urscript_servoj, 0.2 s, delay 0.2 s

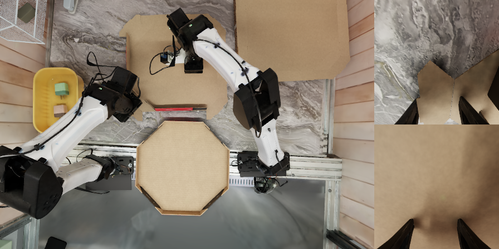R joints 35 139 119 -69 1 -56, 390 -40 15, 1 -1 -100, 100 1 1, 59. L joints -24 90 48 -47 -1 -71, 223 204 14, 0 1 -100, 72 -69 0, 50. Camera 139 -13 739, 2 0 -100, -3 -100 0
servoj([0.6041, 2.4327, 2.0736, -1.1995, 0.0257, -0.9835]) # right
rq_move(92) # right
servoj([-0.4270, 1.5793, 0.8374, -0.8277, -0.0107, -1.2352]) # left
rq_move(118) # left

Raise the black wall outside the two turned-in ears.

servoj([0.6139, 2.4591, 2.0612, -1.1769, 0.0241, -0.9639]) # right
rq_move(90) # right
servoj([-0.4194, 1.4816, 0.8404, -0.7924, 0.0486, -1.2131]) # left
rq_move(124) # left
